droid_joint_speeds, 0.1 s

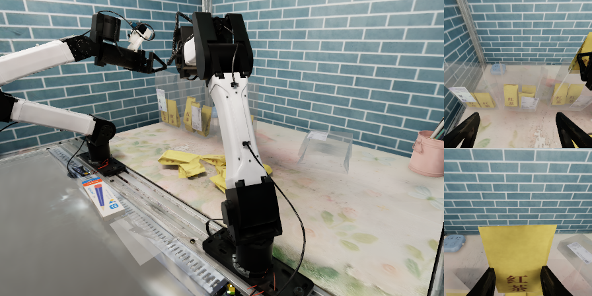R joints 62 123 108 -4 61 16, 397 119 276, 99 -3 -17, -2 -100 2, 49. L joints -3 26 41 -31 -3 -1, 235 301 292, 96 1 -27, 1 -100 0, 88. Camera -292 -502 377, 67 63 -39, 68 -73 0

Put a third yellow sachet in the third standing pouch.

[0.00, -0.01, -0.01, 0.00, 0.00, 0.00, 0.59, 0.00, 0.00, 0.00, 0.00, 0.00, 0.00, 0.04]
